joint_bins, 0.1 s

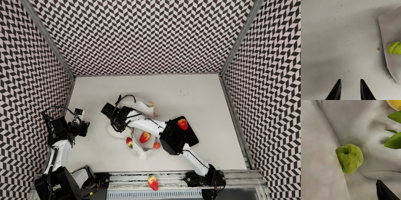R joints 59 137 124 -51 7 104, 305 177 95, 33 29 -90, -65 -62 -44, 76. L joints 25 62 30 -16 28 29, 291 353 114, 72 -19 -67, -25 -97 0, 29. Camera -111 -29 978, 54 1 -84, -1 -100 -2

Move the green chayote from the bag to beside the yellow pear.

127 138 140 126 127 128 212 128 128 128 128 128 128 79
